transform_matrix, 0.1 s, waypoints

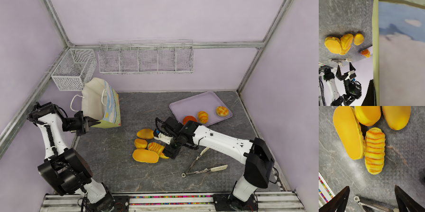R 228 1 119, 14 26 -95, 89 -46 0, 80. L 304 352 254, 46 -65 -60, 88 23 42, 2. Camera -121 57 881, 64 -1 -77, -2 -100 0
right matrix: 0.436 0.889 0.139 0.228 0.849 -0.458 0.264 0.001 0.298 0.002 -0.954 0.119; gripper: 0.080
left matrix: 0.135 0.877 0.461 0.304 0.719 0.233 -0.655 0.352 -0.682 0.420 -0.599 0.254; gripper: 0.002

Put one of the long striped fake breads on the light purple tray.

right matrix: 0.442 0.886 0.138 0.232 0.847 -0.464 0.260 0.005 0.295 0.002 -0.956 0.105; gripper: 0.094
left matrix: 0.136 0.876 0.464 0.304 0.719 0.235 -0.654 0.352 -0.681 0.422 -0.598 0.254; gripper: 0.000
